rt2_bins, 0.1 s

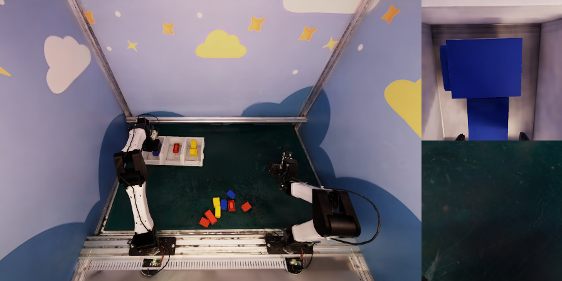R 369 -350 63, 76 -20 -62, -27 -96 -1, 97. L 498 386 58, 20 -3 -98, -6 -100 1, 40. Camera -113 48 908, 63 -1 -78, -1 -100 0

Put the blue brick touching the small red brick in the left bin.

0 128 128 128 128 128 128 1 120 121 136 129 129 120 152
